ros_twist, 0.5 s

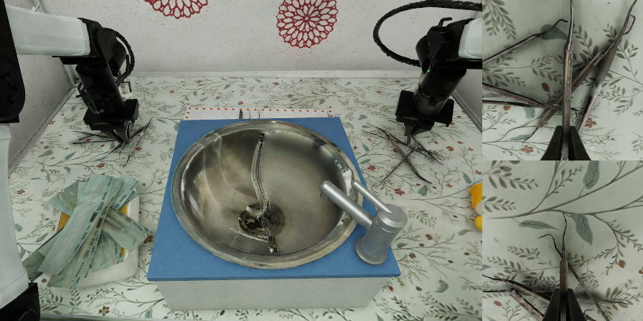R 468 -361 33, 23 -11 -97, -39 -92 2, 6. L 439 308 30, 5 1 -100, 8 -100 0, 6. Camera -71 13 486, 70 3 -72, 3 -100 -2

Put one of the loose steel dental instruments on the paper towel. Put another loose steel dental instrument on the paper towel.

right_twist: {linear: {x: 0.015, y: 0.075, z: 0.086}, angular: {x: -0.01, y: -0.07, z: 0.18}}
right_gripper: {position: 0.000}
left_twist: {linear: {x: 0.033, y: -0.106, z: 0.085}, angular: {x: -0.03, y: -0.07, z: -0.08}}
left_gripper: {position: 0.000}
